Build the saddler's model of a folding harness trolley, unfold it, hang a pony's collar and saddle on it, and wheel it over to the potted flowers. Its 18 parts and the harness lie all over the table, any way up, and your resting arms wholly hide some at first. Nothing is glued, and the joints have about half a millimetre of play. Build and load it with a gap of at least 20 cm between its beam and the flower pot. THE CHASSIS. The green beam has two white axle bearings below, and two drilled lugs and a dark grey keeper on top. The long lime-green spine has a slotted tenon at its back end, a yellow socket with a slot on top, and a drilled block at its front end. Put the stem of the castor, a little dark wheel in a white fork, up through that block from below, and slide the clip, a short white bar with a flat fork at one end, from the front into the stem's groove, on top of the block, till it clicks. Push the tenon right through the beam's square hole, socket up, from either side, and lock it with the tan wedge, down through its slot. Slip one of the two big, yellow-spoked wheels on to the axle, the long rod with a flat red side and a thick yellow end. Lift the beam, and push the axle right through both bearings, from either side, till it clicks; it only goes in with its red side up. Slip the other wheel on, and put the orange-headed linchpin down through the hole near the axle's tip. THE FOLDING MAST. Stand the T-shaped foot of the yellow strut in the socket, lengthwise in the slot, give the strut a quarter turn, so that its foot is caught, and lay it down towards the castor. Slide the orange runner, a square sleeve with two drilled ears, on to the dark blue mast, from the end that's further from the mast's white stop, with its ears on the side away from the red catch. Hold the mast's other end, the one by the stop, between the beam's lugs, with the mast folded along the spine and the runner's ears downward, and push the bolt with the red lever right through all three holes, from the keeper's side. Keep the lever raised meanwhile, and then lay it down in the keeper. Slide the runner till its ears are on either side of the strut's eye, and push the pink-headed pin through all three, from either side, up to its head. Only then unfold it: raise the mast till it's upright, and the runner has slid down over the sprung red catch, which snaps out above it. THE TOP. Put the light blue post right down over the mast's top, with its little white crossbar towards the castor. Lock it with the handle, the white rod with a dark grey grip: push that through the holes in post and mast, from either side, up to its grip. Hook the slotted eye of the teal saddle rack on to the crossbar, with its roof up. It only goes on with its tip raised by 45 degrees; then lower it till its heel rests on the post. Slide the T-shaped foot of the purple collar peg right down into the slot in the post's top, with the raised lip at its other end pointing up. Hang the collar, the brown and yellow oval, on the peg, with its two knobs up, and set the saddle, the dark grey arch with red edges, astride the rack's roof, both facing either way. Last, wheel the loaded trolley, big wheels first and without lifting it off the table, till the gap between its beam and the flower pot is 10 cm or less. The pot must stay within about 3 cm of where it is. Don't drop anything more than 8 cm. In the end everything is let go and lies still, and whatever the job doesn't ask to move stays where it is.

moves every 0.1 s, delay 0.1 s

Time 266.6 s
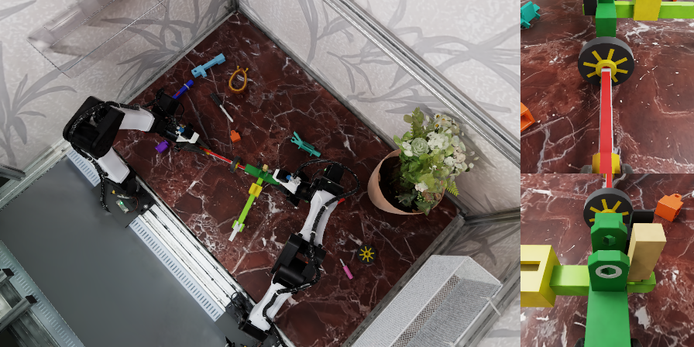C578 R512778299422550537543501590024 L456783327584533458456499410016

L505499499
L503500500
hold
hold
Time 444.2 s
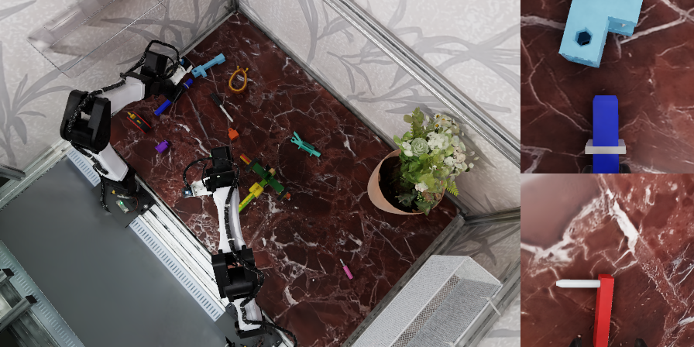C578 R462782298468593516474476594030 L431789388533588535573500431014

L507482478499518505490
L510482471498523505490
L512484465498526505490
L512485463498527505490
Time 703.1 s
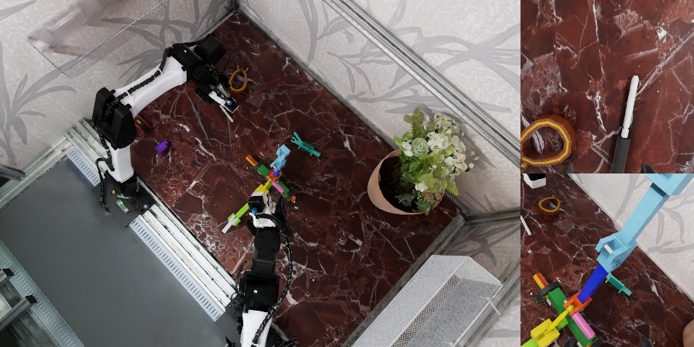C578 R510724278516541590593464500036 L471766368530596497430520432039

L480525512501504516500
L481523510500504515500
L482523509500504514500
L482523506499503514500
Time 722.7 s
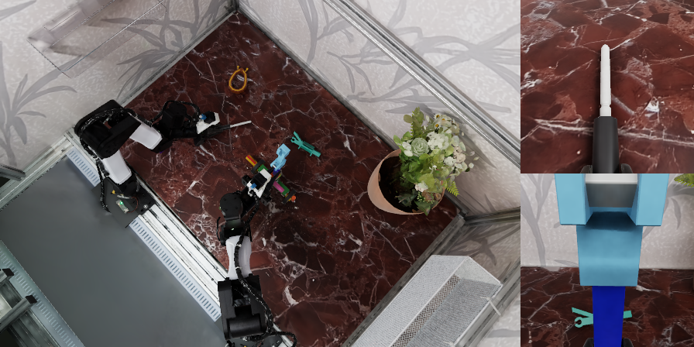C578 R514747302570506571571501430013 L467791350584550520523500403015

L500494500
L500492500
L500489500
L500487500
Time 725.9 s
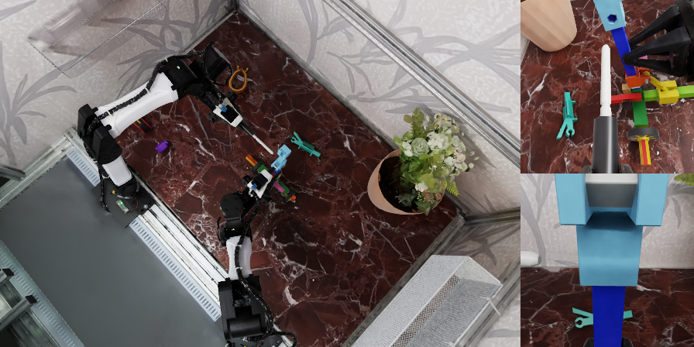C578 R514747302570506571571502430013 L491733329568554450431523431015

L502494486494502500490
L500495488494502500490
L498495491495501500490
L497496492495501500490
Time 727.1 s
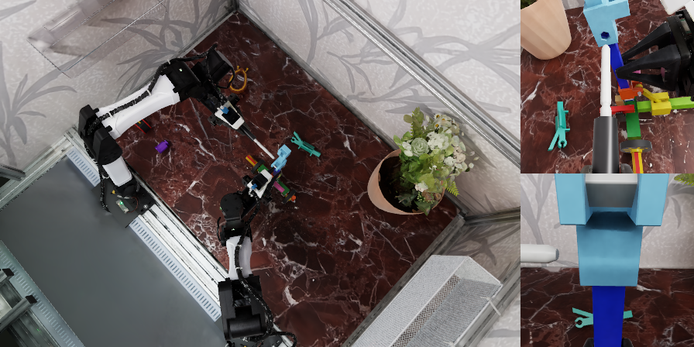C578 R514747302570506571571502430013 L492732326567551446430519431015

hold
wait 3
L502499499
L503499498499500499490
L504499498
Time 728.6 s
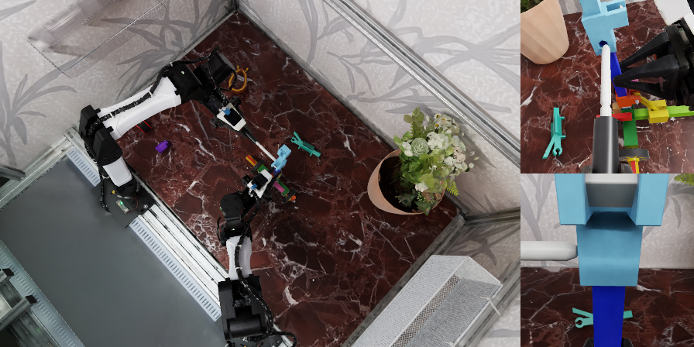C578 R514747302570506571571502430013 L493732324567549444430517431015

L502498501
L501499501
hold
hold
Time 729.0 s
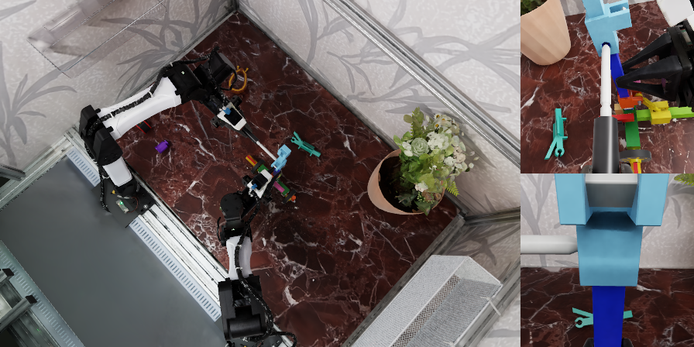C578 R514747302570506571571502430013 L493732324567549444430518431015

hold
hold
hold
hold
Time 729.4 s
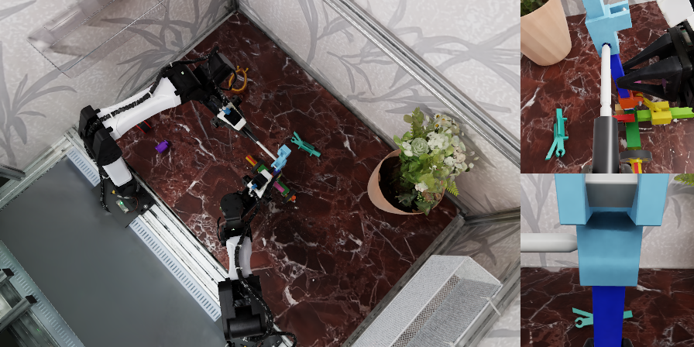C578 R514747302570506571571502430013 L493732324568548445430518431015

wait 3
L500501500501500501490
L501501501
L501501501501501502490
hold
hold
L502503502
L502505502
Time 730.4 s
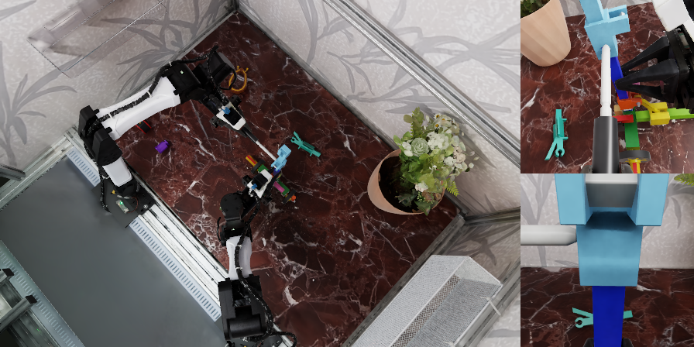C578 R514747302570506571571502430013 L493731324567549444430518431015

L502505502
L502506502
L502506502
L501504502
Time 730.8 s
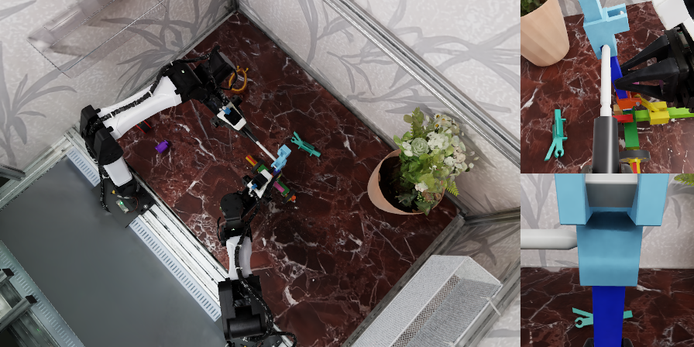C578 R514747302570506571571502430013 L493731324566549444429518432015

hold
hold
hold
hold
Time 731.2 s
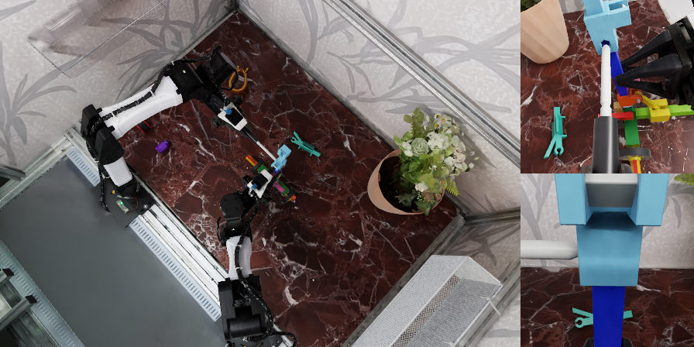C578 R514747302570506571571502430013 L494732324566550444429517432015

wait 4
L501499499
L502499498
L502499498
L503499498
L503499499
L504499498
L504499497
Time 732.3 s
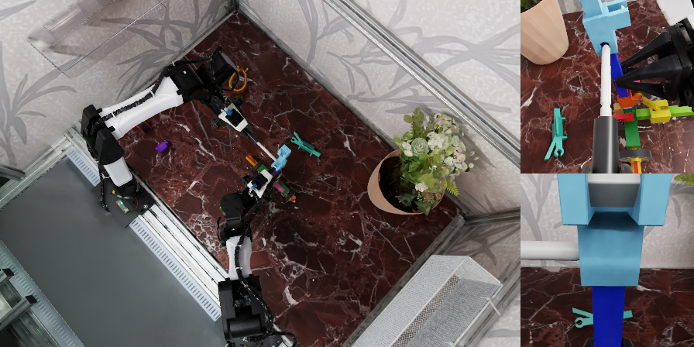C578 R514747302570506571571502430013 L494732324566550444429518432015

L503499497
L502500498
hold
hold
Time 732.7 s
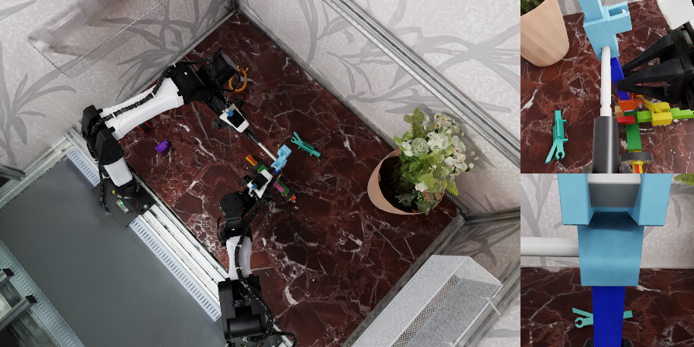C578 R514747302570506571571502430013 L495732323566550444429519432015

hold
hold
hold
hold
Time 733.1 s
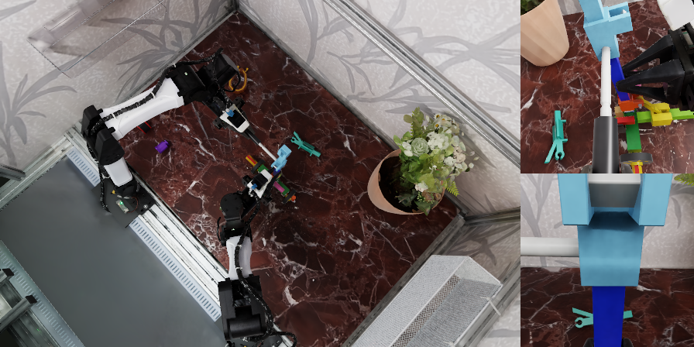C578 R514747302570506571571502430013 L495732323566550444429518432015

hold
L499500499
L499500499500499500490
L498500499
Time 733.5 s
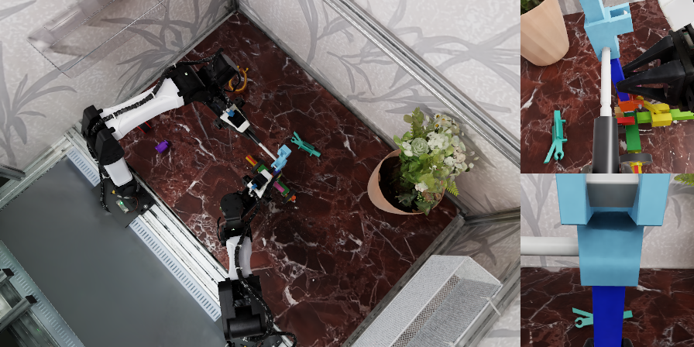C578 R514747302570506571571502430013 L495732323566550444429518432015

L498500499500498500490
L498500499
L499500498
L501499497
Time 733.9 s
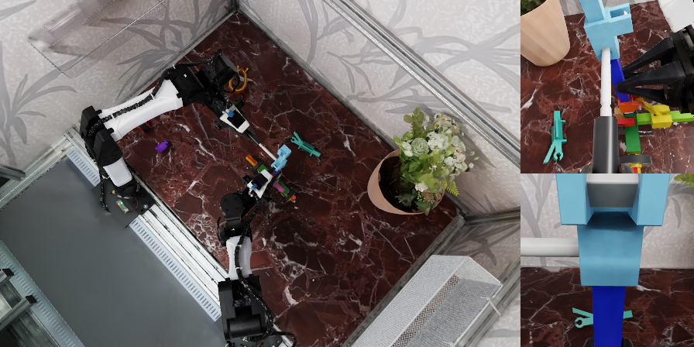C578 R514747302570506571571502430013 L495732323567549445430517431015

L503499496
L504499495
L504499495
L504500495
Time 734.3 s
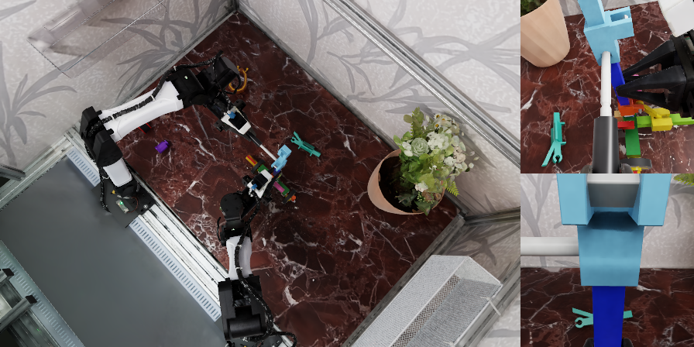C578 R514747302570506571571502430013 L496732321567549445430517430015

L505500494
L505500494
L503500496
L501500498
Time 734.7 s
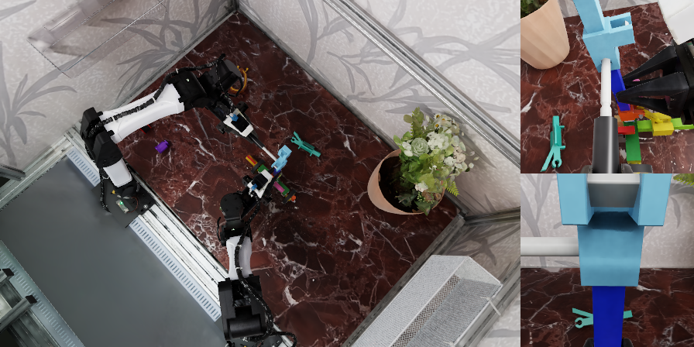C578 R514747302570506571571502430013 L498732320567549445430517431015

hold
hold
hold
hold
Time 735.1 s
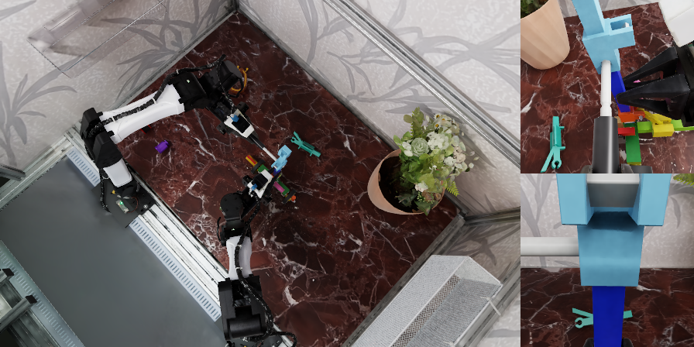C578 R514747302570506571571502430013 L498732319567550445430517430015

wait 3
L500500502
L500500503
L505500498
L509500492
L513500488
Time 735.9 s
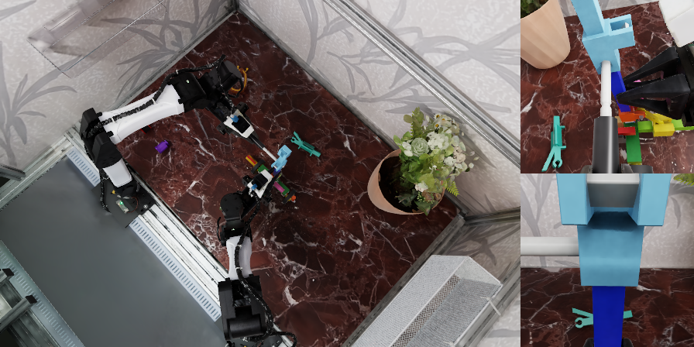C578 R514747302570506571571502430013 L498732319567550446431518430015

L515500487
L515500487
L514501488
L511501491
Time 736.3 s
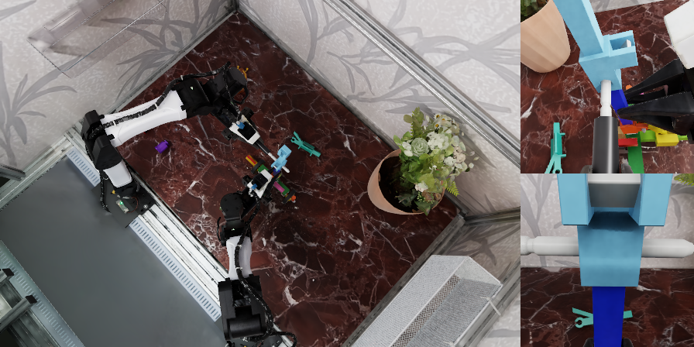C578 R514747302570506571571502430013 L502732315568551447431519430015

L511501492
L511501492
L511501491498502499490
L510501493498503499490
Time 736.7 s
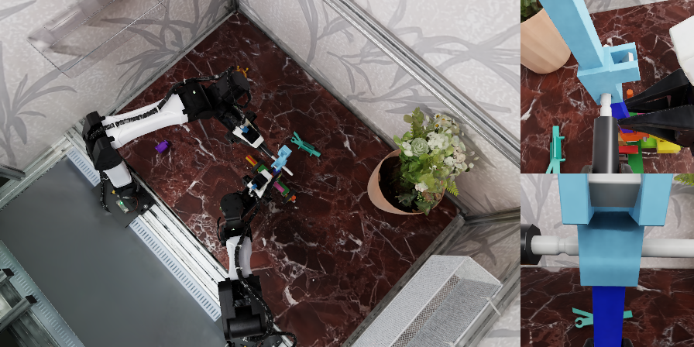C578 R514747302570506571571502430013 L504732313568552448432519430015

L510501492498503499490
L511501491498503499490
L511501491497503499490
L511500491497503499490
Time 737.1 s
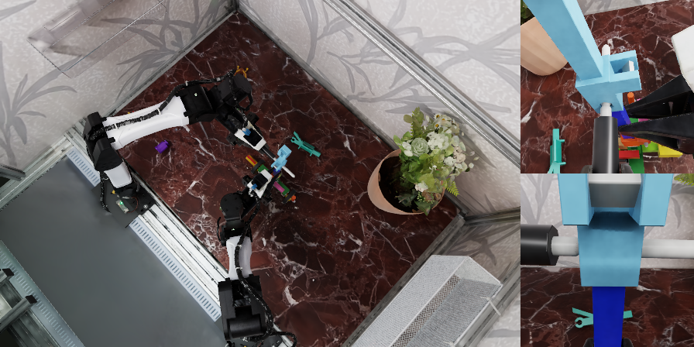C578 R514747302570506571571502430013 L505732312568552448432519430015

L509500493497504499490
L508500494497504499490
L507500495497503499490
L506500496497503499490
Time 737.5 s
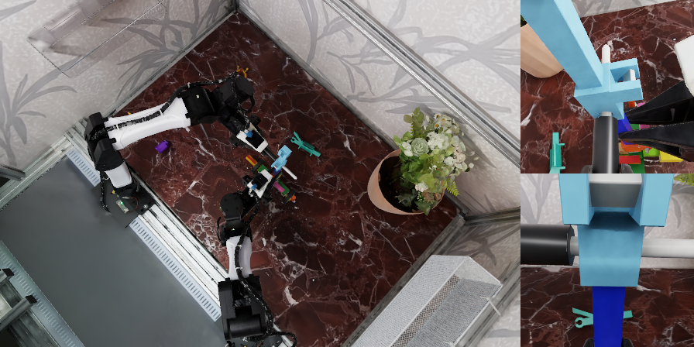C578 R514747302570506571571502430013 L506732311568552448431519430015

L506500496497503499490
L506500496497503499490
L505500496498503499490
L503499498
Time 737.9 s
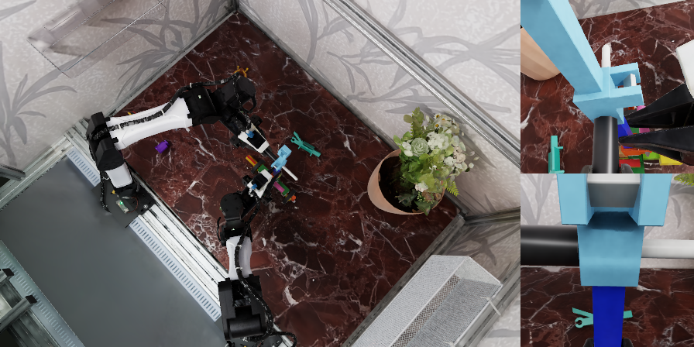C578 R514747302570506571571502430014 L507732310567551446430519431015

hold
hold
hold
hold
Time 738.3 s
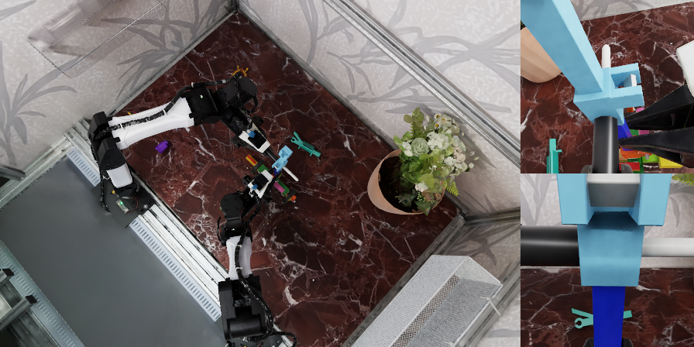C578 R514747302571506571571503429014 L508732310567550445430518431015

hold
L499500502499499499490
L498501504
L498501504
L498501504
L498501503
L499501503
L499501503
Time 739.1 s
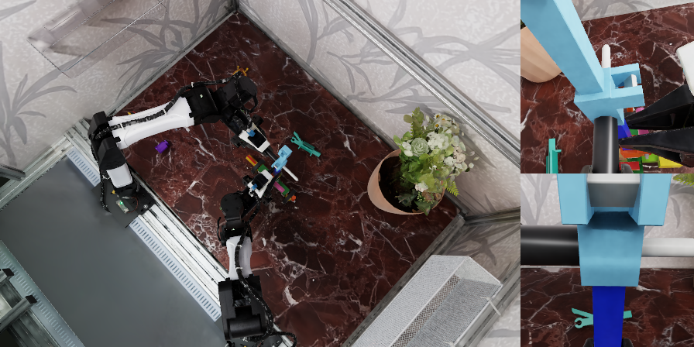C578 R514747302570506571571502429013 L508732310567550445430518431015

L499500502
L499500502
L499500502
L499500502
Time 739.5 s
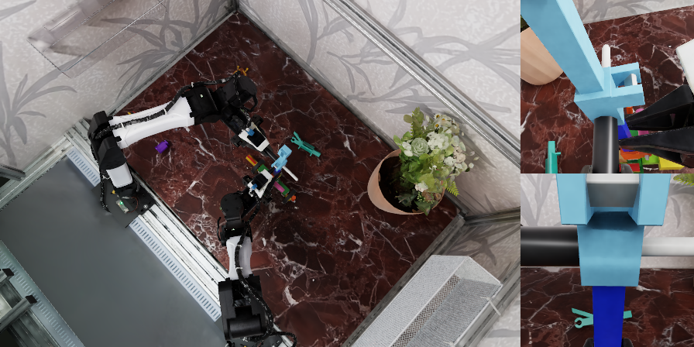C578 R514747302570506571571502430013 L508732310567548444430518431015

L499500502
L499500502
L499500502
L499500502
hold
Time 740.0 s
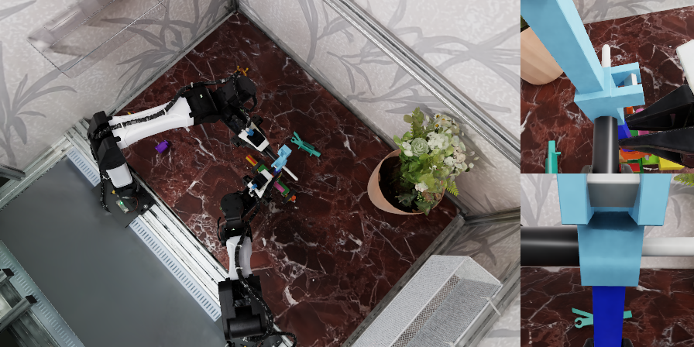C578 R514747302570506571571501430013 L508732310567548444430518431015

hold
hold
R500500500500501500521
R500500500500501500521
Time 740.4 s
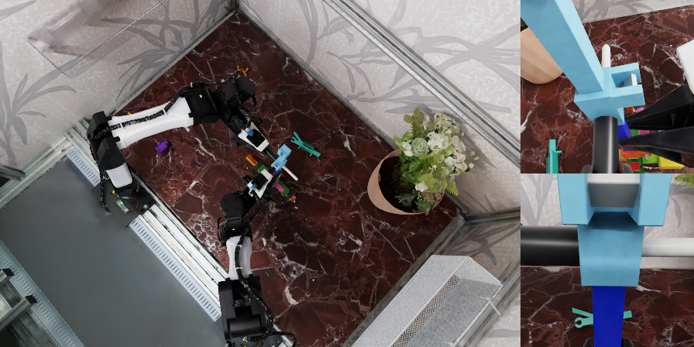C578 R514747302570506571571501430013 L507732310567549445430518431015

R501500500500501500518
R502498499
R502498499
R502498500
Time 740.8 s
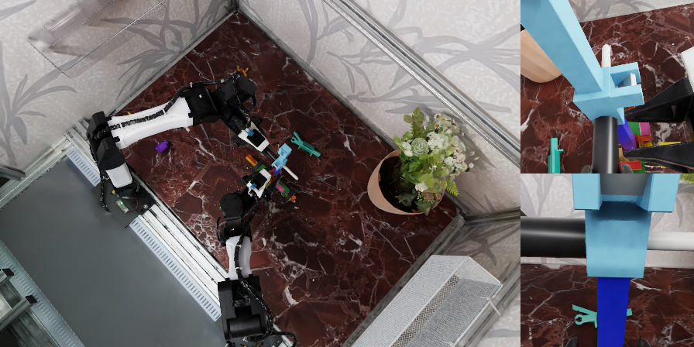C578 R513748302570507571572500430033 L508732311568549445431519430015

R502498500
R502498500
R496498495
R489497489502500501500
R486497484
R486497479502500502500
R502494475504500507500
R515493472505499512500
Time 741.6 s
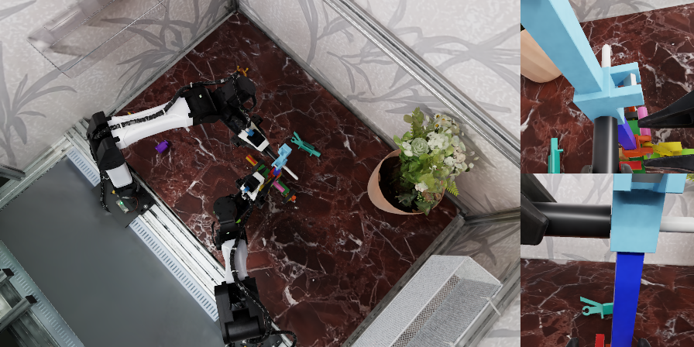C578 R508748300568508573573500432033 L508732311568549445431519430015

R529499473505498518500
R538508475503497522500
R529514484501496518500
R525523489499495520493
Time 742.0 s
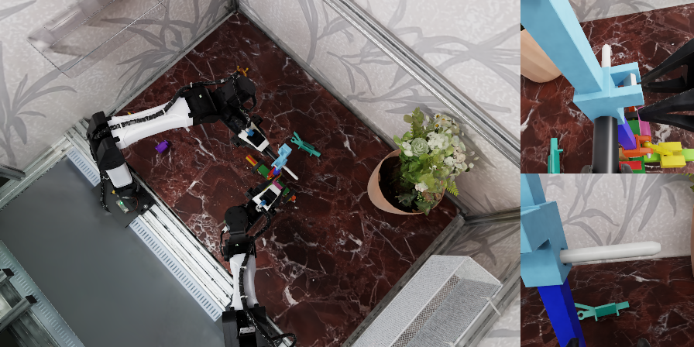C578 R518744292567512573571517432033 L507732311568549445431518430015

R524527492499494522493
R530529494499495526495
R533527494500496528500
R526527500501496529500
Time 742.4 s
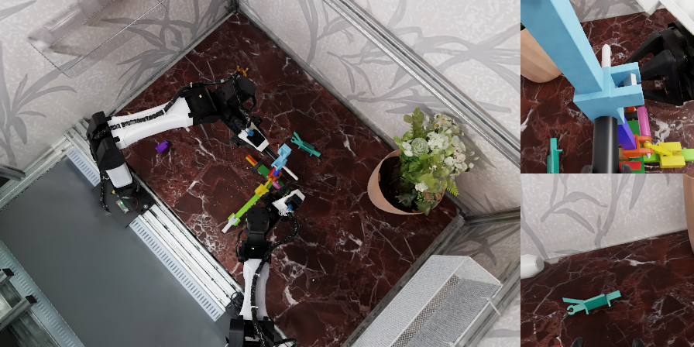C578 R529750290562525574567531433027 L507732311568549445430518430015

R522523505502496530500
R519520511503498530500
R518524512501499530500
R515528512500500530500
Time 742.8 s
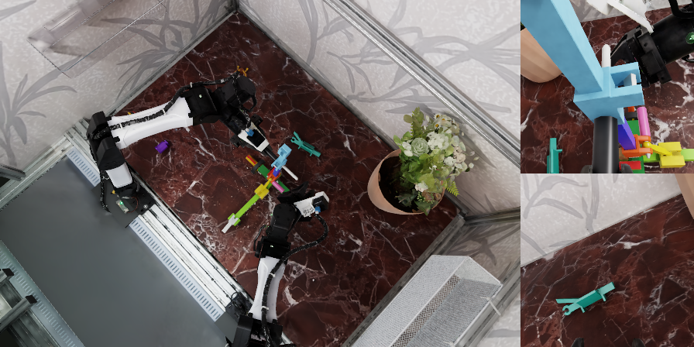C578 R539755291554538575556550434027 L507732311568549445430518430015

R514529512499502530500
R512527513500503530500
R512526514499504530500
R510525514499506530500
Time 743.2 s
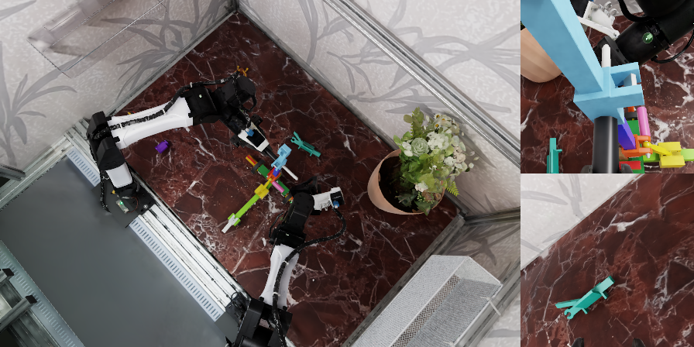C578 R545761297544551574538564433027 L507732311568549445430518430015

R509525514499507530500
R506525514499508529500
R505526514498508529500
R503525515497509529500
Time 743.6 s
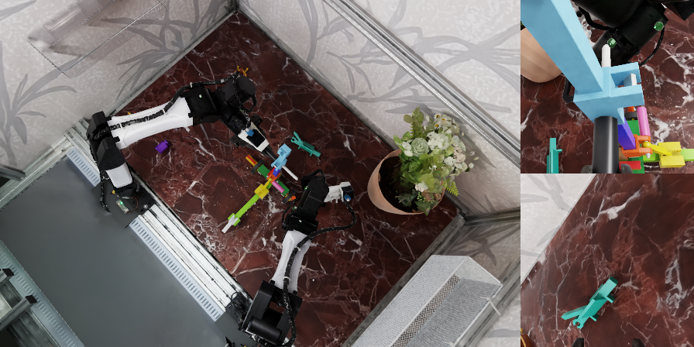C578 R549767303535560572515572432027 L507732311568549445430518430015

R502524516497510529500
R499523515497510529500
R496523512496510527500
R496521507496508522500
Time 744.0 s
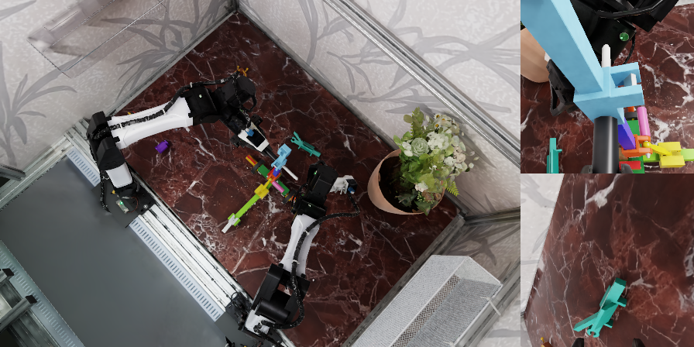C578 R551771311525567570491573432027 L507732311568549445430518430015

R495518504496508519500
R495516503496507517500
R496514503496506515500
R496513503497505514500
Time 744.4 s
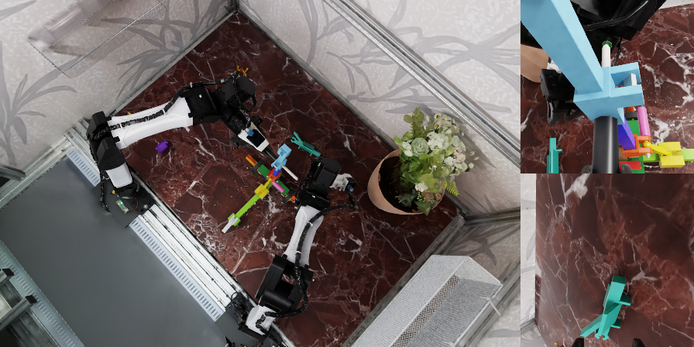C578 R550774315518572567475570433027 L507732311568549445430518430015

R496513501497505512500
R496513500496505512500
R496513501496505512500
R497512501497505511500
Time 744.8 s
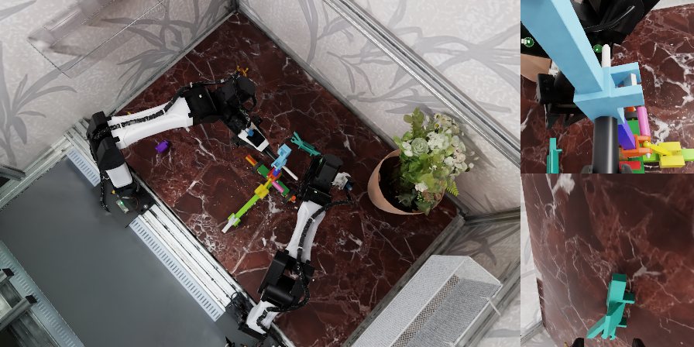C578 R549775317514573566465566434027 L507732311568549445430518430015

R497511498497503508500
R497511495496502506500
R498509495497501504500
R499508496497501503500
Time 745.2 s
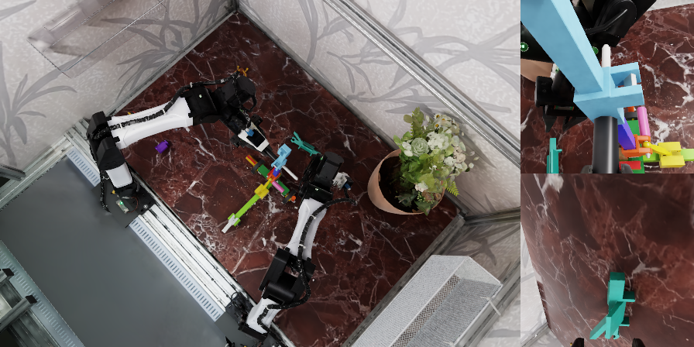C578 R549776318512575566459564435027 L507732311568549445430518430015

R500508496497501503500
R500508496497500502500
R500506497
R499502498
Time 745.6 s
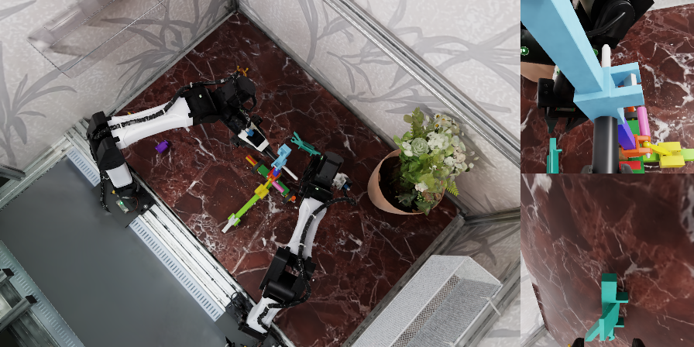C578 R548778317510576564457561434027 L507732311568549445430518430015

R500500500
hold
hold
hold
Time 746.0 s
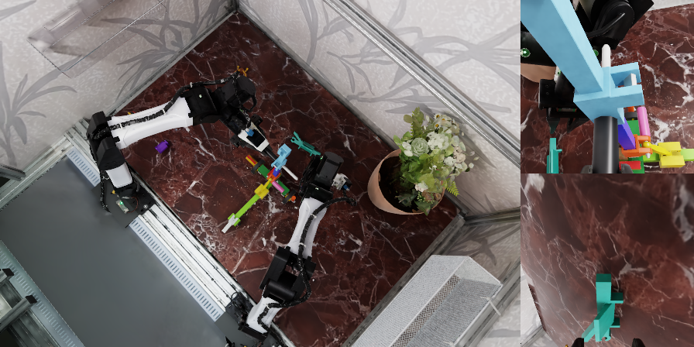C578 R548778317509577563457561433027 L507732311568549445430518430015

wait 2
R503508507
R504515513
R504515513
R503515512
R504509512
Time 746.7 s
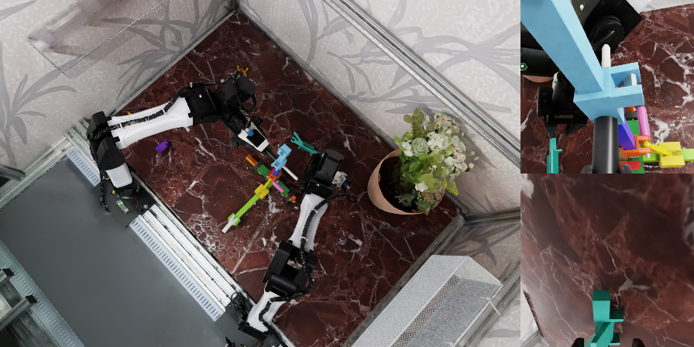C578 R549783320509578562457559432027 L507732311568549445430518430015

R504505514503501498500
R503503511503501498500
R501503509
R500503510
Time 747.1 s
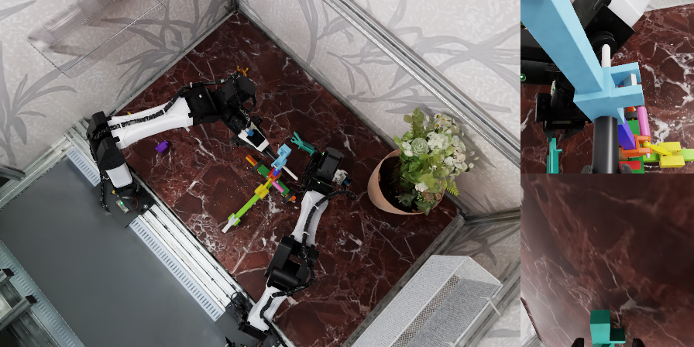C578 R550786322509577563457560432027 L507732311568549445430518430015

R500503511
R500504511
R499504510
R498504509
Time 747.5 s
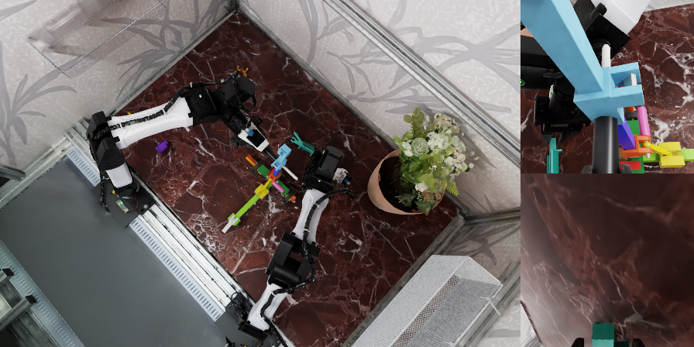C578 R551788324509577563457560433027 L507732311568549445430518430015

R498502507
R498500506
R498498505
R498498505
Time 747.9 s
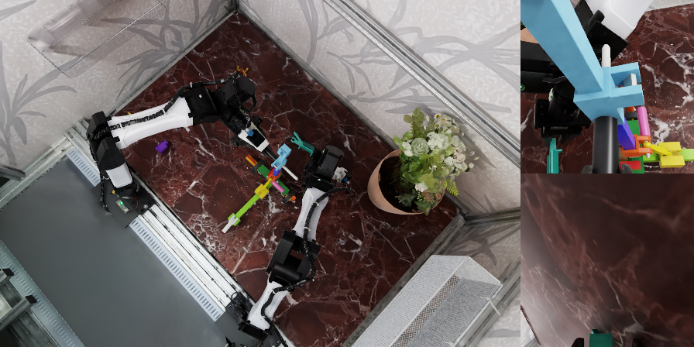C578 R551789325509577563457560433027 L507732311568549445430518430015

R498498505
R498498505
R499499504
R500500502
hold
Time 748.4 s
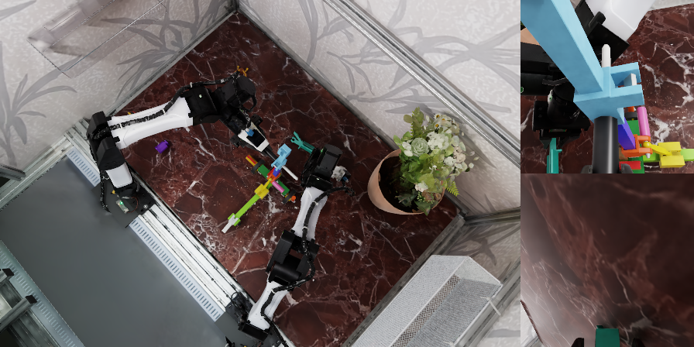C578 R550789326510576564457561433027 L507732311568549445430518430015

hold
hold
hold
R500501499500500501474
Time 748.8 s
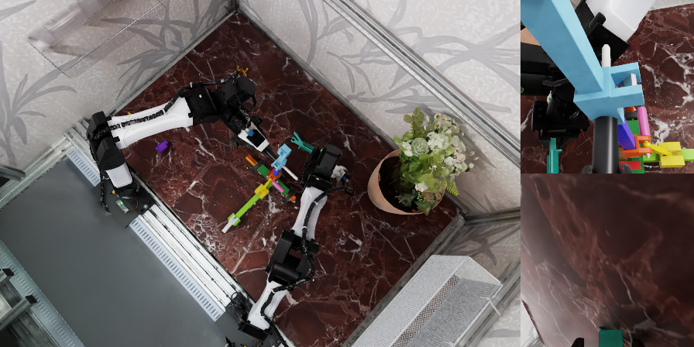C578 R551788326510576564457562434027 L507732311568549445430518430015

R500501499500499501474
R500501499500499501489
R500500499500499500489
R500500499500499500489
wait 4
R500494500
